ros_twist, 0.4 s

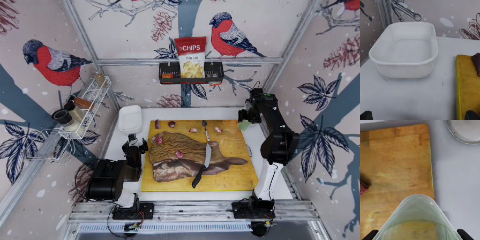R 451 -343 171, 23 -1 -97, -12 -99 -2, 71. L 357 340 106, 94 25 -24, 25 -97 -3, 85. Camera -126 62 876, 65 0 -76, -1 -100 -1

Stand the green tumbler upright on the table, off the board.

right_twist: {linear: {x: -0.262, y: -0.105, z: -0.066}, angular: {x: 0.00, y: 0.07, z: -0.41}}
right_gripper: {position: 0.065}
left_twist: {linear: {x: 0.000, y: 0.000, z: 0.000}, angular: {x: 0.00, y: 0.00, z: 0.00}}
left_gripper: {position: 0.085}
